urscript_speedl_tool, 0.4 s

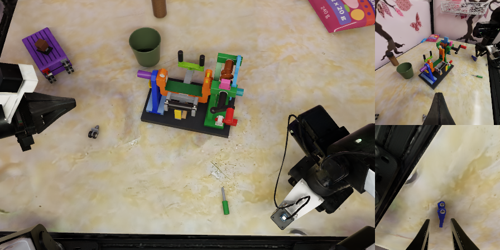R 243 650 136, 1 100 -1, -65 2 76, 34. L -216 479 253, 85 29 44, 46 1 -89, 0. Camera 712, -1 91 41, 100 1 0

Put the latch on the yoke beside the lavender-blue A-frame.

speedl(in_tool([0.000, 0.002, 0.030, 0.00, 0.00, -0.03]), a=5) # right
rq_move(158) # right
speedl(in_tool([0.000, 0.000, 0.000, 0.00, 0.00, -0.01]), a=5) # left
rq_move(255) # left
